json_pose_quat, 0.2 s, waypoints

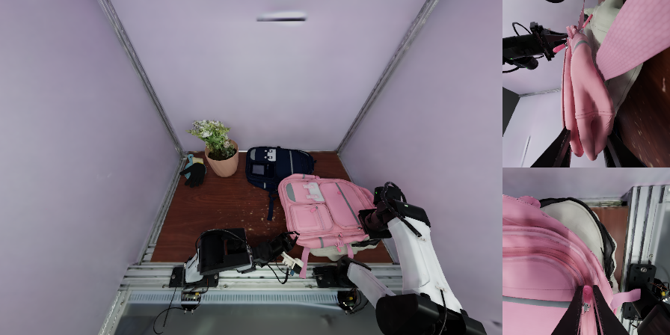R 155 -411 151, 9 -29 -95, -100 -2 -9, 11. L 142 -123 105, 50 -86 -4, 14 12 -98, 32. Camera -51 61 790, 64 1 -77, 0 -100 -1
{"right": {"position": [0.155, -0.411, 0.151], "rotation": [0.070, 0.699, -0.698, 0.136], "gripper": 0.011}, "left": {"position": [0.142, -0.123, 0.105], "rotation": [0.241, -0.125, 0.710, -0.650], "gripper": 0.032}}

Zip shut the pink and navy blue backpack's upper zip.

{"right": {"position": [0.154, -0.406, 0.160], "rotation": [0.143, 0.688, -0.678, 0.216], "gripper": 0.005}, "left": {"position": [0.140, -0.122, 0.080], "rotation": [0.235, -0.117, 0.746, -0.612], "gripper": 0.000}}
